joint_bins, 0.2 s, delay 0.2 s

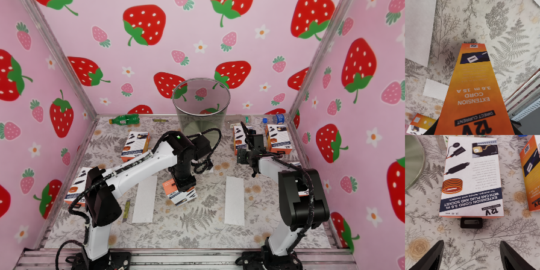R joints 6 99 54 -6 6 6, 426 -275 75, 64 -3 -77, -4 -100 0, 71. L joints -52 116 112 -88 -3 13, 236 16 166, 1 6 -100, -91 -42 -3, 50. Camera -116 -57 885, 63 0 -77, -1 -100 0

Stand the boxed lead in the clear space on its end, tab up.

128 128 128 128 128 128 195 128 128 128 128 128 128 100
